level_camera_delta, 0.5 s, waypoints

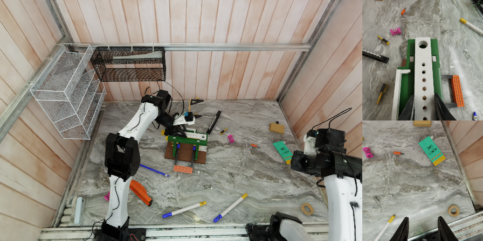R 437 654 328, 15 88 45, 95 0 -32, 38. L 19 728 515, 70 70 -12, -16 -1 -99, 25. Camera 887, 0 78 63, 100 0 0

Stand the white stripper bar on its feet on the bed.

R500502502499500501501 L503499500500500499475
